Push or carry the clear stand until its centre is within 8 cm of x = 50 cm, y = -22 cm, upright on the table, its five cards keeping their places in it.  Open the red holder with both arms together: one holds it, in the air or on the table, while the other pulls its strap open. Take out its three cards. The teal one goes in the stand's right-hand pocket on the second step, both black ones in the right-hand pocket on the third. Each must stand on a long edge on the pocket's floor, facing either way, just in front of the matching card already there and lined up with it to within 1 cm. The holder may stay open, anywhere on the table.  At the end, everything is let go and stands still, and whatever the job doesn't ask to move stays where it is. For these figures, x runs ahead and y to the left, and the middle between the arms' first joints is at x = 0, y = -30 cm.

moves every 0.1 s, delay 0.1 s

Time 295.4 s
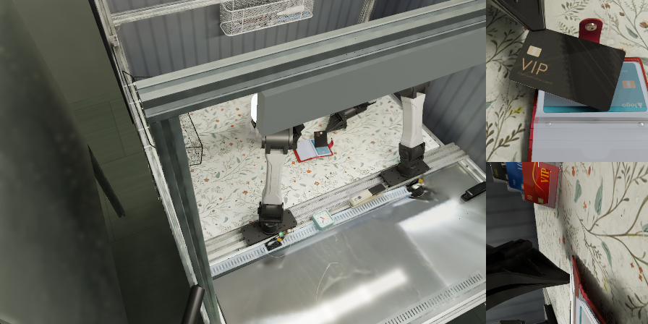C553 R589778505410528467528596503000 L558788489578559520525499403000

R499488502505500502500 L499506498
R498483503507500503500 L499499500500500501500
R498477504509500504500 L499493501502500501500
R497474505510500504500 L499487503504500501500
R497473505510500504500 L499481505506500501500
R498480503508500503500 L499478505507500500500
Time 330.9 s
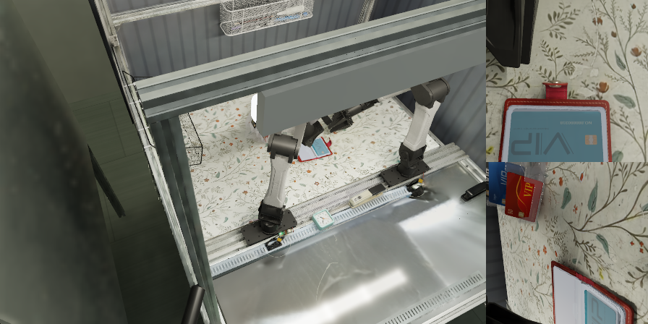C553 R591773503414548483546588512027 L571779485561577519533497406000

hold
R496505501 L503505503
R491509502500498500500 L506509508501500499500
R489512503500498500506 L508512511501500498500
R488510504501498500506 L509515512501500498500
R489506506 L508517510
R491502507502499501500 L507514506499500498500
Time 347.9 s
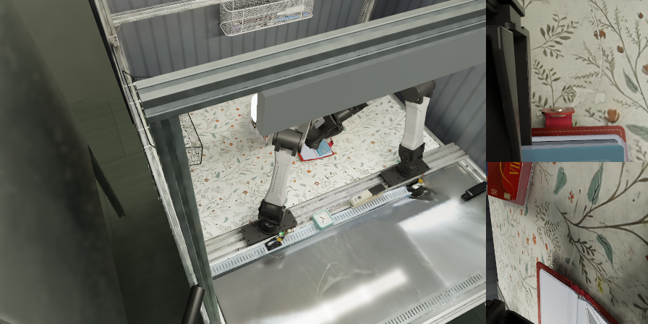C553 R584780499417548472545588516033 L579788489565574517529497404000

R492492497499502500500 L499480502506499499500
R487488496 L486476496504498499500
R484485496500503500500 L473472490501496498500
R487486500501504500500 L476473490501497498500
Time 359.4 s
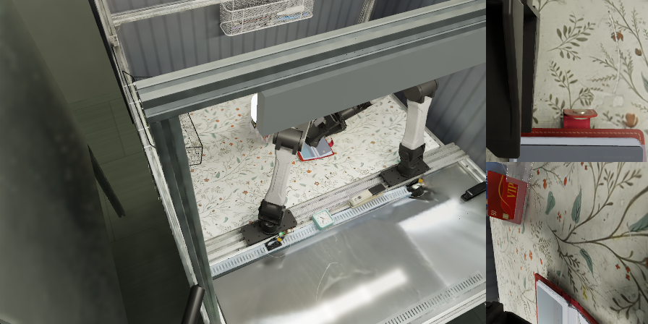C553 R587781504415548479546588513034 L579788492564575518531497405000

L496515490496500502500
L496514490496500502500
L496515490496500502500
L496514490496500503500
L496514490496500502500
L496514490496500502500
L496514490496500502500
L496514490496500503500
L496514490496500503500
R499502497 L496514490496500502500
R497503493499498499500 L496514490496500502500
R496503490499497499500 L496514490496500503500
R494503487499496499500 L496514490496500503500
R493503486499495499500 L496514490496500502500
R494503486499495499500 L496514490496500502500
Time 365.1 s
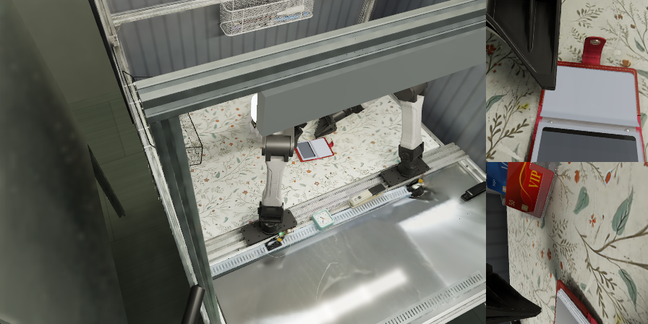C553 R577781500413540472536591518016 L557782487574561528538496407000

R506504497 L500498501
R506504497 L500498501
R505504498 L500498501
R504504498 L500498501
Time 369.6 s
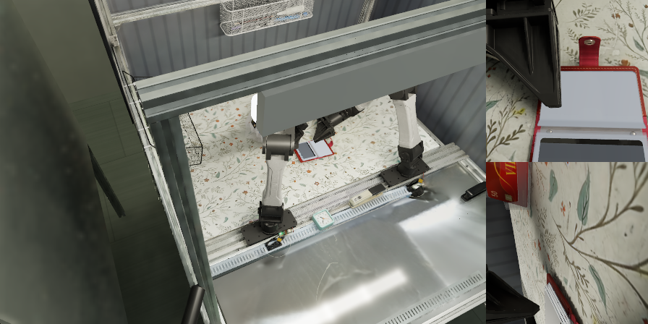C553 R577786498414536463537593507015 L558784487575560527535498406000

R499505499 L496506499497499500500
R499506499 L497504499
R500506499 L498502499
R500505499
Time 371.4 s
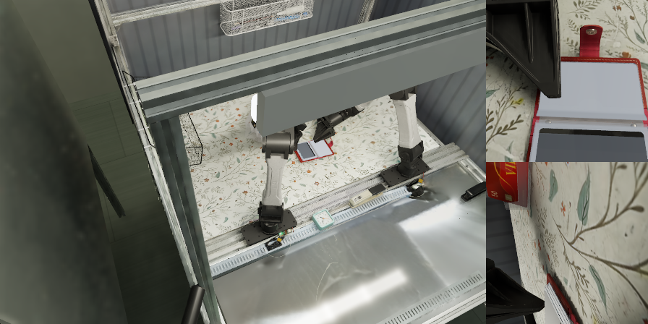C553 R577786498414536463537593507015 L557786487575561526536496407000

R500505499
R500505499
R500505499
R500506499
R500505499
R500505499
R500505499
R500505499
R500505499
R500505499
R500505499
R500505499 L503499499501501500500
R500505499 L506499498
R500505499 L509499497501502500500
R500505499 L510499496501503500500
R500505499 L512499496501503500500
R500506499 L513499495501504500500
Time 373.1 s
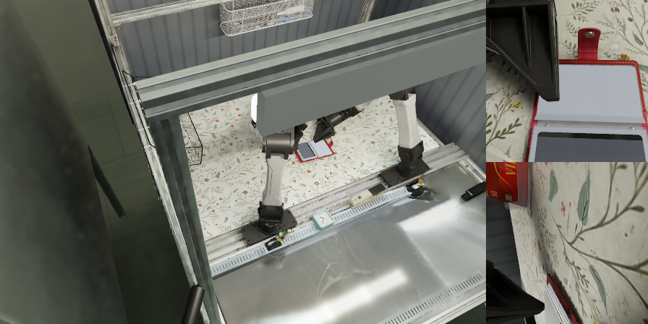C553 R577786498414536463537593507015 L558786487575561525535496406000

R500505499 L512499495501503500500
R500505499 L513499495501504500500
R500505499 L511499496501503500500
R500506499 L509499496
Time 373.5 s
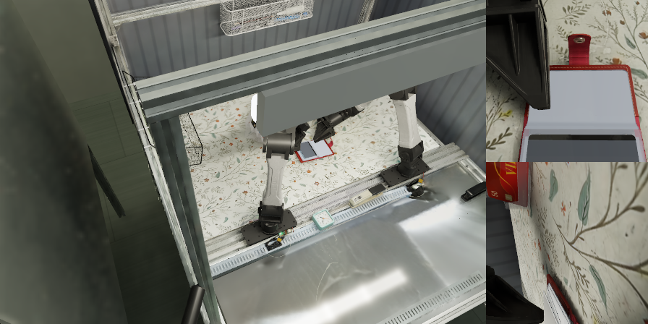C553 R577786498415536463536593507015 L561786486576561523532496405000

R500505500 L507499497
R500505500 L506499497
R500505500 L506499497
R500505500 L506499497
R500505500 L506499497
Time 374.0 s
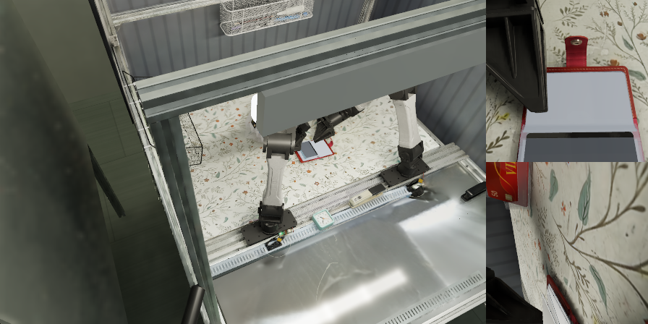C553 R577786498415536463536593507015 L561786486576561523532496405000

R500505500 L505499497
R500506500 L504500498
R500506500 L502500499
R500506500
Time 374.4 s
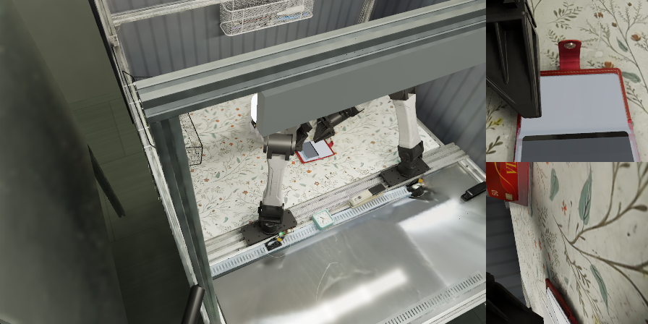C553 R577786498415536463536593507014 L562785485576561522531497405000

R500506500
R500506500
R500506500 L499505499498500500500
R500506500 L499509498497500500500
R500506500 L498513497496499500500
R500506500 L497516496495499500500
R500506500 L497517496495499500500
R500506500 L497516496495500501500
R500506500 L497516496495500501500
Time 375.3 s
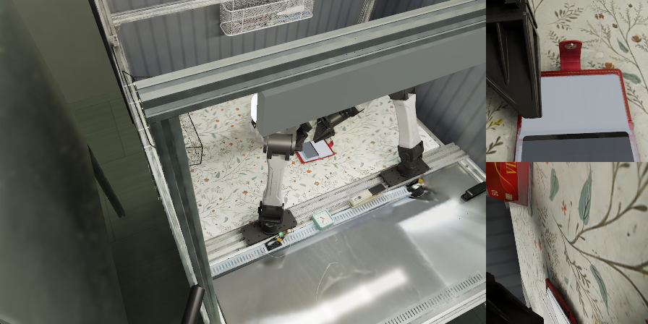C553 R577786498415536463536593507014 L562785485576561523531497405000

R500503501502500499500 L497516496495500501500
R499500502503500499500 L497516496495500501500
R499499502503500499500 L497516496495499501500
R498497502504500500500 L497516496495499502500
R498494503505500501500 L497516496495499503500
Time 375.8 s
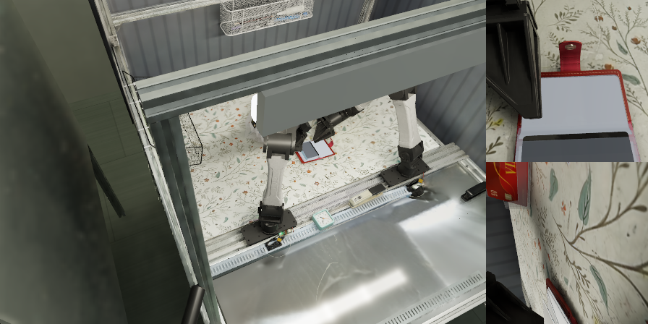C553 R576786498415536463537593507014 L562785485577560522531496405000

R498493503505500501500 L497516496495500503500
R498494503505500501500 L497516496495500503500
R498494503505500501500 L497516496495500503500
R498493503505500501500 L498516496495499503500
R498494503505500501500 L497516496495499503500
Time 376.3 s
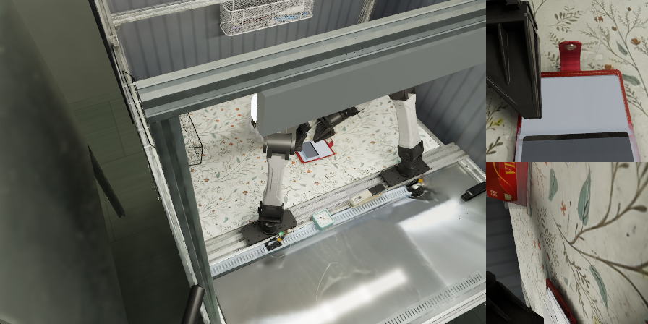C553 R576786498415537463537593507014 L562786485577559522531495405000

R498494503505500501500 L497516496496500503500
R498494503505500502500 L497516496496500503500
R499494504503501502500 L497516496496500503500
R500494504 L497516496495499503500
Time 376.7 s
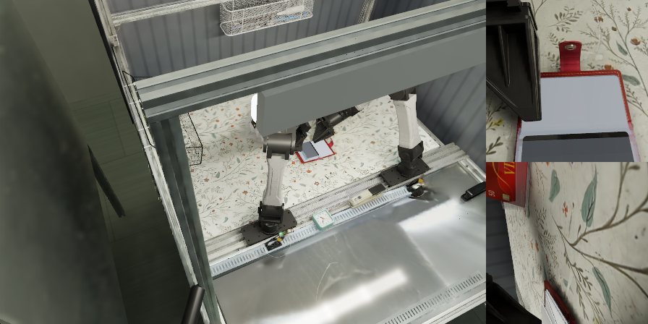C553 R576786498415539464538592510015 L562785485577559522531495405000

R500494503 L497516496495499503500
R500494503 L497516496495499504500
R501494502 L496516496495499504500
R501495500 L496516495495499504500
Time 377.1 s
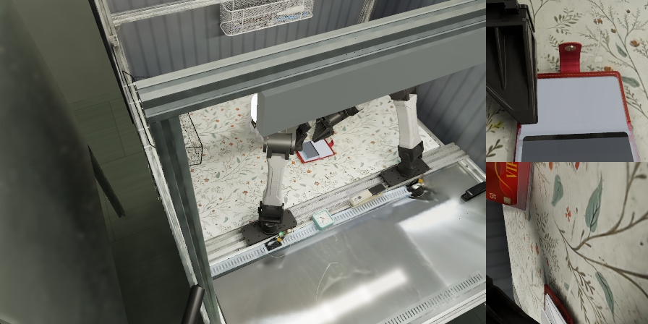C553 R576786498415539465538592512015 L563785485578559522531495405000

R501496498 L496516496495499504500
R501497498 L496516495495499504500
R501498497 L496516495495499504500
R501498498 L496516495495499504500
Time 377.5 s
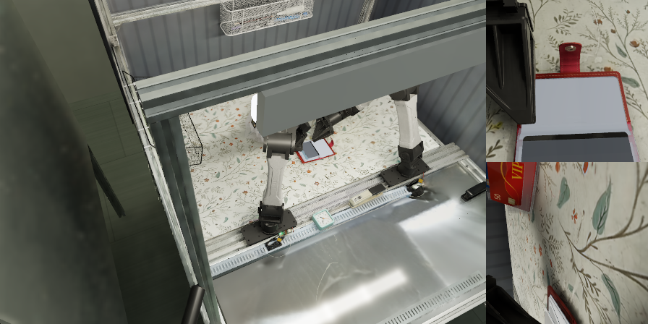C553 R575785499415539466537592513015 L563785485578558522530495405000

R501498498 L496516495495499504500
R501498499 L496516495495499505500
L495516495495499505500
L495516495495499505500
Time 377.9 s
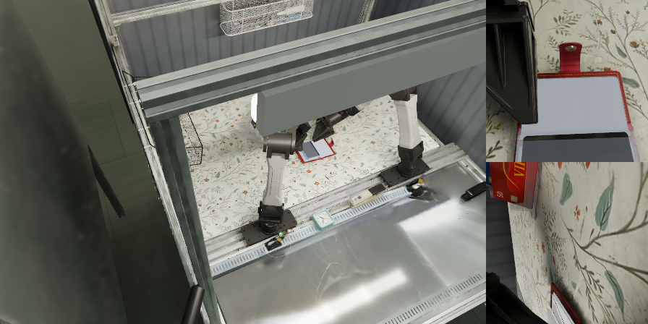C553 R575784498414538465536593511015 L563785485578558522530495405000

L495516495495499505500
L495516495495499505500
L495516495495499505500
L495516495495499505500
L495516495495499505500
L495516495495499505500
L495516495495499505500
L495516495495499505500
L495516494495498505500
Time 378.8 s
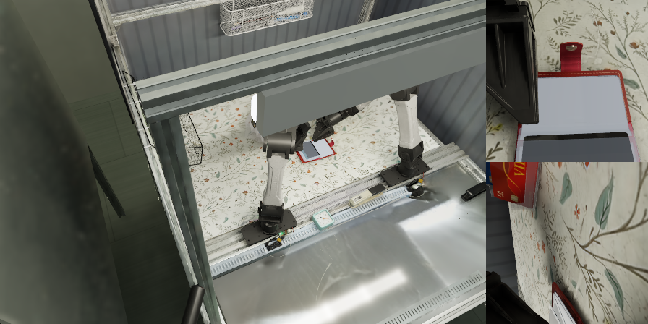C553 R576784498414538464536593511015 L563785485579558522530495405000

R500503500500500499495 L494516494495498505500
R501505499499500499495 L494516494495499505500
R501505499 L494516494495499505500
R500505499 L494516494495499505500
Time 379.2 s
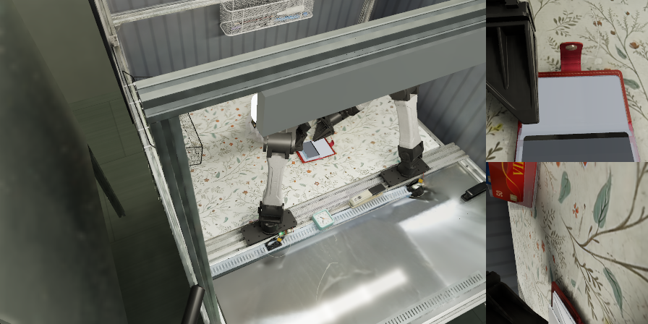C553 R576784498415538464536593510011 L563785485579558522530495405000

R499505496500499499500 L494516494495498505500
R498505493500498499500 L494516495495498505500
R498505493 L495516495495499505500
R498505493500497499500 L494516494495499505500
R497505490500497499500 L494516495495499505500
R496505490500497499500 L494516494495498505500
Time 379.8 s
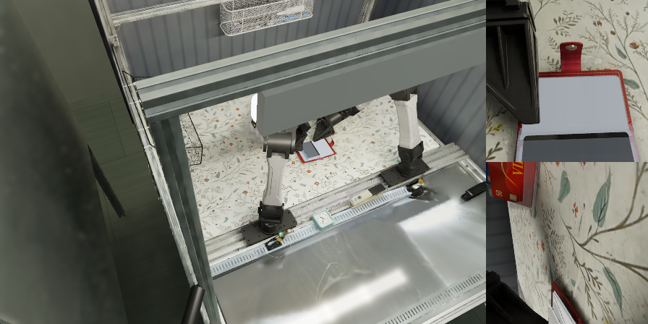C553 R576785497415538464537592510010 L563785485579558522530495405000

R495505489500496500500 L495516494495499505500
R495505489500496500500 L494516494495499505500
R496505491500497500500 L494516494495499505500
R497505493 L494516494495498505500
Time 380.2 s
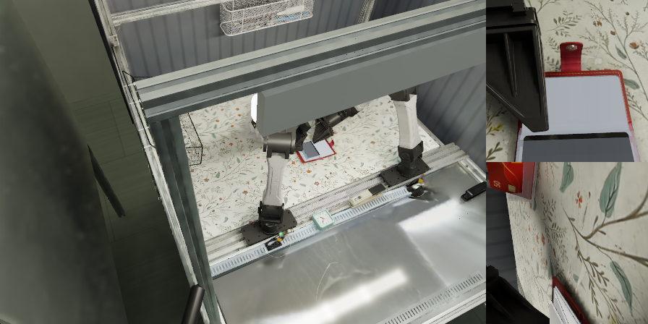C553 R575785495416538462537592511010 L563785485579558522530495405000

R498505496 L494516494495498505500
R498505497 L494516494495498505500
R498505496 L494516494495499505500
R498505496 L494516494495499505500
R498505497 L494516494495499505500
R499504498 L494516494495498505500
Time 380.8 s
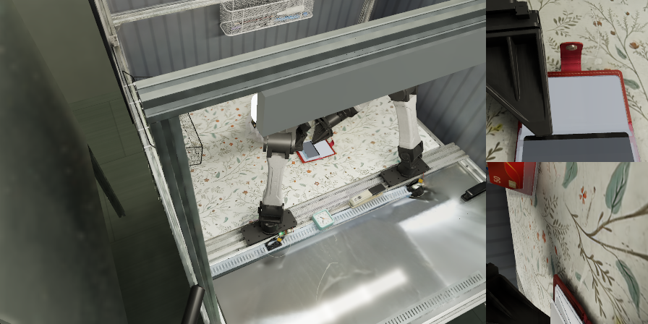C553 R574785494416538461536592512010 L563785485579558522530495405000

R499504498 L494516494495498505500
R499504498 L494516494495498505500
R499504498 L494516494495499505500
R500504498 L494516494495499505500
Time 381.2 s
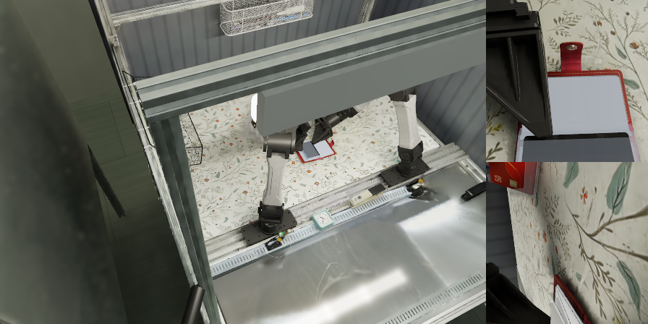C553 R574785494416537460536593512010 L563785485579558522530495405000

L494516494495499505500
R501499504 L494516494495498505500
R501499504 L494516494495498505500
R501499504 L494516494495498505500
R501499503 L494516494495499505500
R500499502 L494516494495499505500
R500499502 L494516494495499505500
R500499502 L494516494495498505500
R500499502 L494516494495499505500
R500499502 L494516494495499505500
R500499501 L494516494495498505500
R500499499 L494516494495498505500
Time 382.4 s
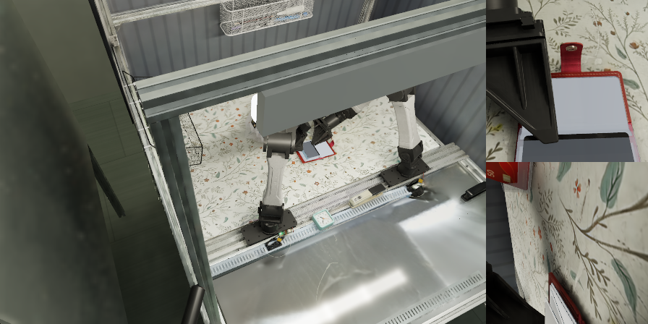C553 R574786493417538459536592512010 L563785485579558522530495405000

R500499499501500500491 L494516494495499505500
R500499499501500500491 L494516494495499505500
L494516494495498505500
L494516494495498505500
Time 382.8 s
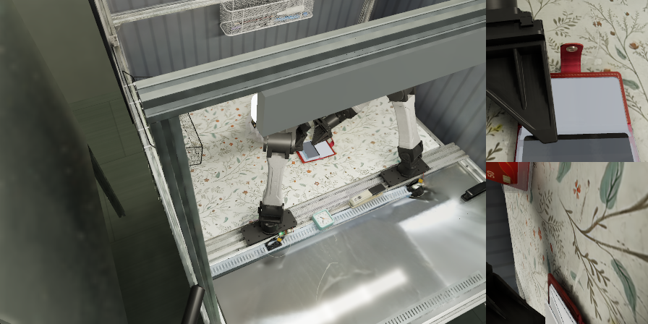C553 R574786493417538459536592512002 L563785485579558522530495405000

L494516494495498505500
L494516494495499505500
L494516494495499505500
R502499500499500503499 L494516494495498506500
R505498501498500506499 L494516494495498506500
R507497502498499505499 L494516494495498506500
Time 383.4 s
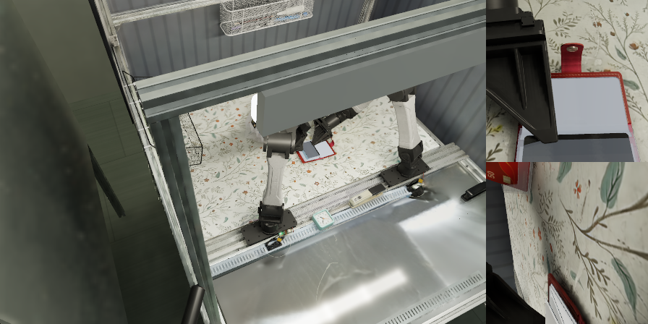C553 R574786493416538460536593512002 L563785485579558522530495405000

R510497503497499504499 L493516494495498506500
R508497502497499503499 L492516493495498506500
R508497502498499503499 L492516493494498506500
R509497502498499503499 L491516492494498506500
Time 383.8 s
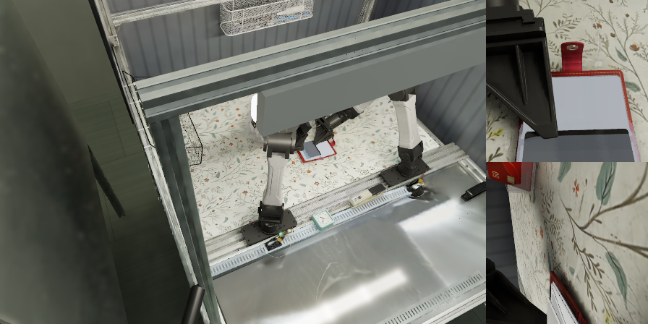C553 R576786494415536461534593512002 L564785486579557522529496404000

R509496502498499502499 L492515492494498505500
R510496502498499502499 L492515492494498505500
R511495503498499502499 L492515492494498505500
R510495503498499502499 L492515492494498505500
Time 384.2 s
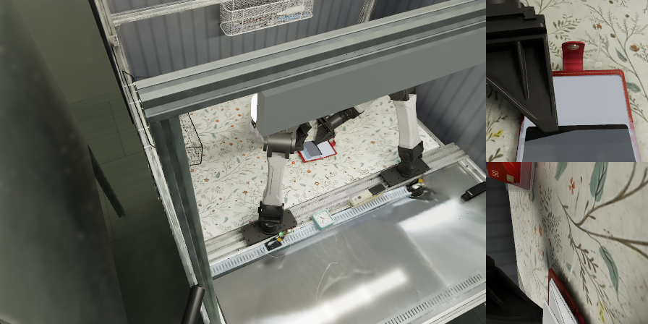C553 R578786494415536460534593512002 L564786486579557522529496404000

R508495502498499502499 L491515491493498505500
R505495501498499502499 L491515491493498505500
R503494501498499503499 L491514491494498505500
R503494501498499503499 L491514491494498505500
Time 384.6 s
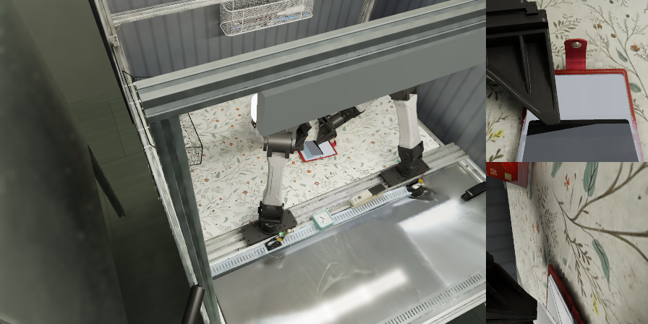C553 R579786494416536460534593512002 L564786486579557522529496404000

R502495501498499503499 L492514491494498505500
R501496501 L492514491494498505500
R499497500 L493512491494498504500
R498498500 L493512491494498504500
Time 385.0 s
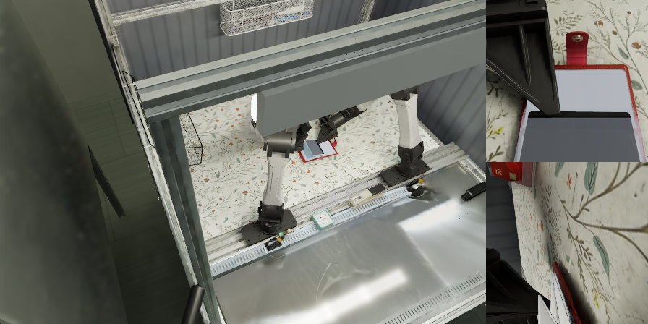C553 R580785495415534460533594510001 L564786486579558522529496405000

R498498500 L493512491494498504500
R498498500 L493512491494498504500
R498499500 L493512491494498504500
L493512491494498504500
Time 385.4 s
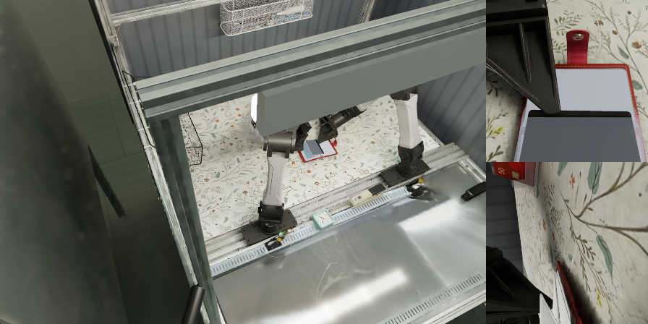C553 R580785495415533459532594510001 L564786486578558522530496405000

L493512491494498504500
L493512491494498504500
L493512491494498504500
L493512491494498504500
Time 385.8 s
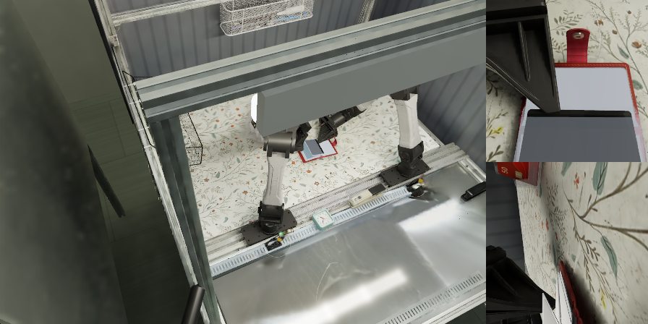C553 R580784495415533459531594510001 L564786486578558522530496405000

L493512491494498504500
L493512491494498504500
L492514489493498505500
L491516487492498506500
L491516487492498506500
L491516487492498506500
L491516487492498506500
L491516487492498506500
L491516487492498506500
L491516487492498506500
L491516487492498506500
L491516488492498506500
L491516487492498506500
L491516487492498506500
L491516487492498506500
L491516487492498506500
L491516487492498506500
L491516488492498506500
L500500500500500500500
hold
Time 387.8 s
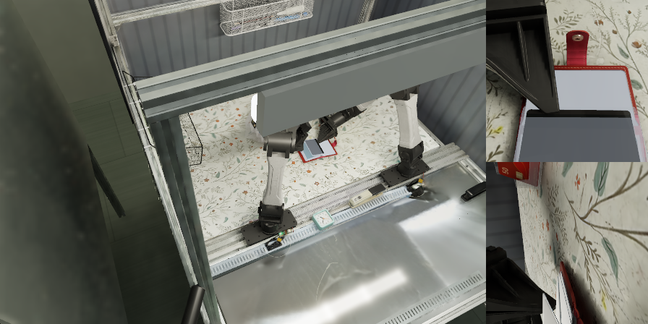C553 R580784495415532459531595510000 L564786486578558522530496405000

hold
hold
hold
hold
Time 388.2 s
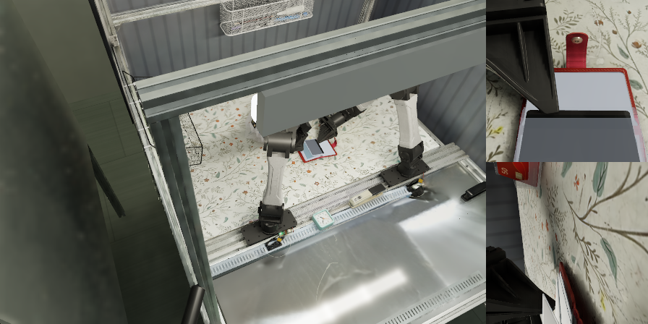C553 R580785495415533459531594510000 L564786486578558522530496405000

R503500501
R505500502
R507500501
R509499502
R511499502
R513498503499500499500
R513498502
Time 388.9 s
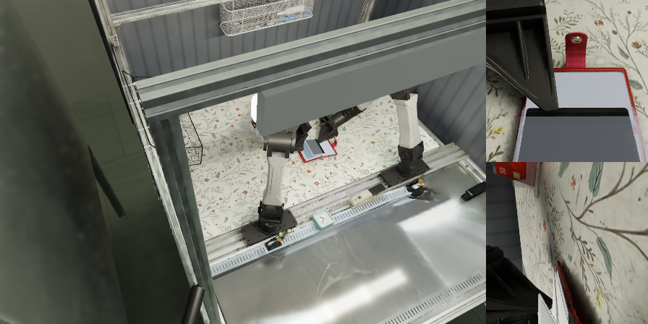C553 R581785496415534459532594511000 L564786486578558522529496405000

R513497502
R511496500
R509495500
R506495499
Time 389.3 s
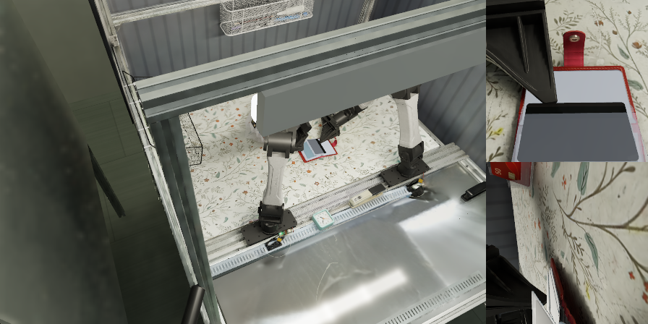C553 R583786497415535460533594511000 L564786486578558522529496404000

R504494497
R503494496
R503494495
R503494496
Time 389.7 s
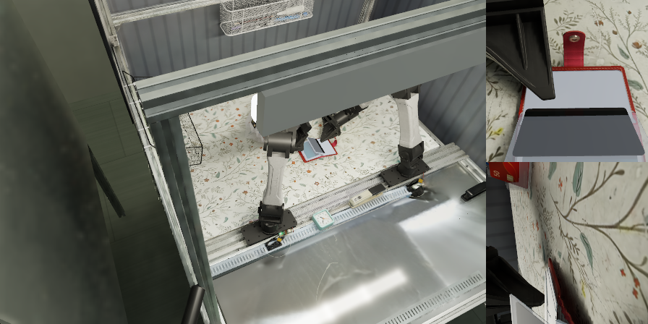C553 R584786497415535460534594511000 L564786486578558522529496404000

R502494497
R502494498
R501494499
R500494499
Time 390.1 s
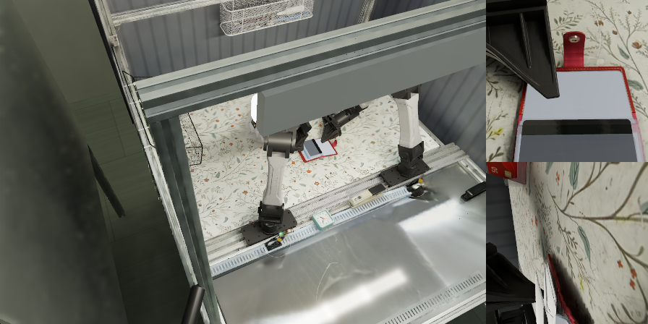C553 R584785497416535459534594510000 L564786486578558522529496404000

R500496499
R500498499
hold
hold
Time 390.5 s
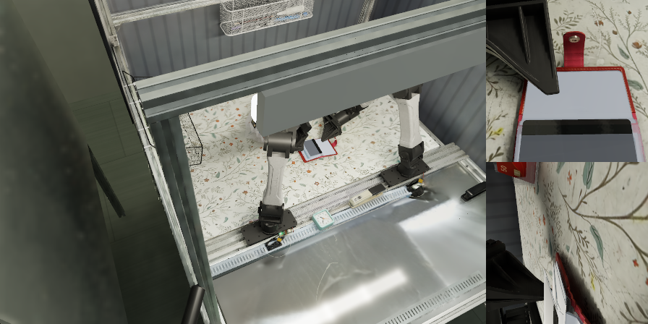C553 R584784497415533459532594510000 L564786486578558522529496404000

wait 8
R496500502501503499514 L499502498499500501500
R492500503501506499507 L498504497498499501500
R489499504501508499508 L498505496497499502500
R487498509502509499500 L497506496497499502500
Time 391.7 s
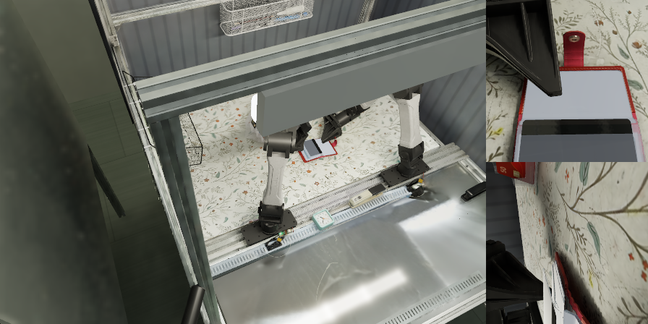C553 R584784496414533461532594508002 L564786486578558522529496404000

R486498510503509500507 L496507495497499502500
R485498510503509500500 L495508495496499503500
R486498509503509499505 L496509494496499503500
R486498509503508499505 L496510493495499503500
